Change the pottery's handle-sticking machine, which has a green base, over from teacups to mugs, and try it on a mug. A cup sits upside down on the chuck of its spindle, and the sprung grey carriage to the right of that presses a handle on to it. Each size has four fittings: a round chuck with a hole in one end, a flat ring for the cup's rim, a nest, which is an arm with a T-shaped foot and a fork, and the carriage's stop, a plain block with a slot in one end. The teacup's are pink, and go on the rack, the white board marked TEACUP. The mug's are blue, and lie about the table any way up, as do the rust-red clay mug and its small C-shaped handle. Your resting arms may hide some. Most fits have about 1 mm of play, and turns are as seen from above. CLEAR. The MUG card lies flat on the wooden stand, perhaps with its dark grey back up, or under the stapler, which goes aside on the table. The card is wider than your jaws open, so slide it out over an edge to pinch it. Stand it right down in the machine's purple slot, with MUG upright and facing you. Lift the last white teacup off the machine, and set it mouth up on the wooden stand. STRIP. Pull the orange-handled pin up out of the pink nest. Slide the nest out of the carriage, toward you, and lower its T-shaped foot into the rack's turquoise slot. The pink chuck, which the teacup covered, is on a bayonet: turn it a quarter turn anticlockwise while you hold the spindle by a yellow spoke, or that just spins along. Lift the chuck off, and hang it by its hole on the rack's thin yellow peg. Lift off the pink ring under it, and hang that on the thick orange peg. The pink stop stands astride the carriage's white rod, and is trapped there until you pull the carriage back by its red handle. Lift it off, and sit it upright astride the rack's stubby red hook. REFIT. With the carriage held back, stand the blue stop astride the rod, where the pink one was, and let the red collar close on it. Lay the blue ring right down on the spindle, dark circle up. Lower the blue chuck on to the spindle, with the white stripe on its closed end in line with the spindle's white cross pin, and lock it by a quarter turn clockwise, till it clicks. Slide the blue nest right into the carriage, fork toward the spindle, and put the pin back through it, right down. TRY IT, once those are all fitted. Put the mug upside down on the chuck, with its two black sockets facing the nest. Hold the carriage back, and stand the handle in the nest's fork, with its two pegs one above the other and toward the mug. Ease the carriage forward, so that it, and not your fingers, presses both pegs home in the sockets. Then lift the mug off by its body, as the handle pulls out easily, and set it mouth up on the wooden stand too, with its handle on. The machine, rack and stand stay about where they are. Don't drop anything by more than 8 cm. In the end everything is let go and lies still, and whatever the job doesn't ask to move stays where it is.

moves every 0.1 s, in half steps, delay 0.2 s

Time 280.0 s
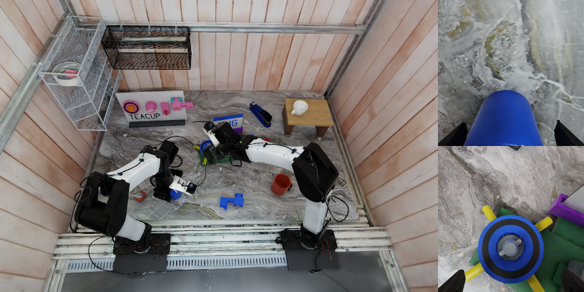C557 R503714384461578548576498564093 L466730339516598494469499405081

L499504510
L498504508
L498502508
L498502508
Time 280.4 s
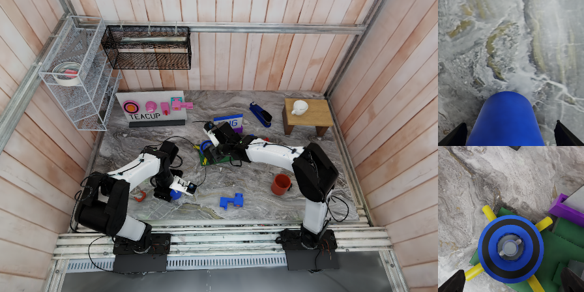C557 R503714384461578548576498564093 L466731340516598494469499405081

L499502506
L498502504
hold
hold
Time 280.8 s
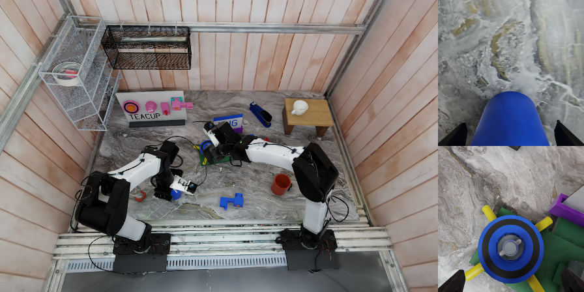C557 R503714384461578548576498564093 L466731340516599495470500404081

hold
hold
L500500500499500498460
L500500500499500498460
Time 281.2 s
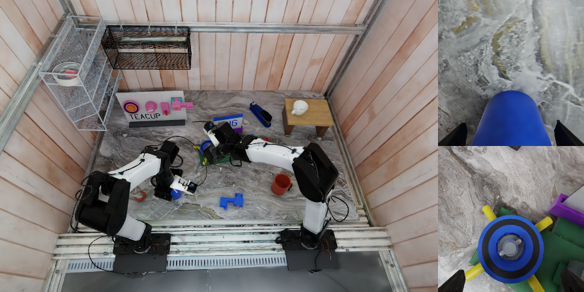C557 R503714384461578548576498564093 L466731341515599496471501404081

L500500500499500498460
L502498499500500500460
L502498499499500498460
L502500499499500498460
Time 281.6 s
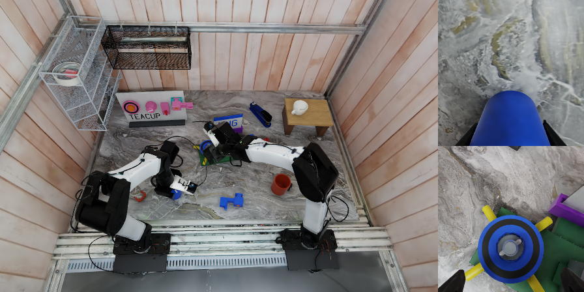C557 R503714384461578548576498564093 L466731341515599496471500404057

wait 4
R507480503504522517493 L497478485494500502490
R514462503506542534493 L493458471488500503490
R520458487506560553486 L491432475489492505490
R517448475509570568486 L495410492495482503490
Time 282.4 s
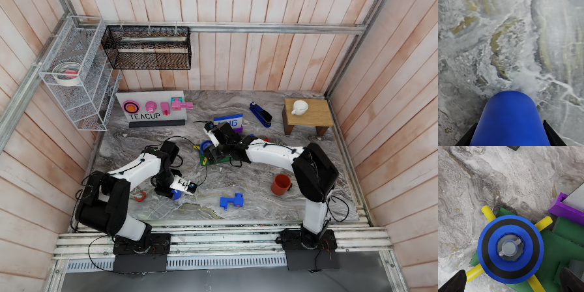C557 R504715384461578549579501561089 L466731340515599494471499404057

R502460467508576581486 L503400519502458506490
R491476468503578589486 L509400539501436509490
R482488473499578594486 L518412560498412516490
R480488480497578598486 L525424574494396520490
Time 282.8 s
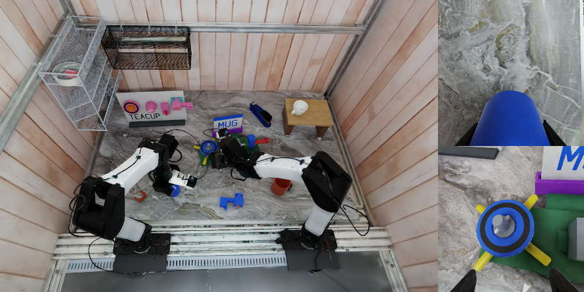C557 R507715375459566563591526531066 L467717342514599494485497401057

R473488484497572598486 L533436583494384520490
R471500485495566594486 L537438588497378521490
R472516487492556582486 L538440587502374518490
R472518490492546572486 L540442586507372517490
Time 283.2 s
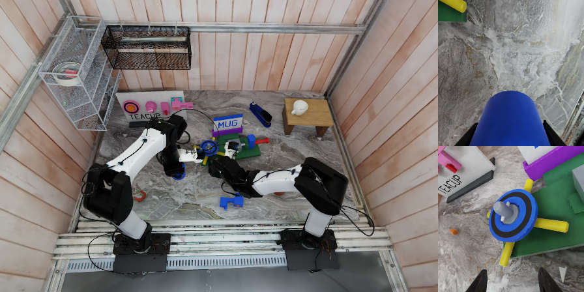C557 R503716369457552573581559505047 L474708356510600497527495404057

R472512494496536555488 L541450581509370513490
R476510497496526541493 L543454577510370512490
R484502501500518526500 L545464576514370507490
R492496505501514516500 L547470575516372506490
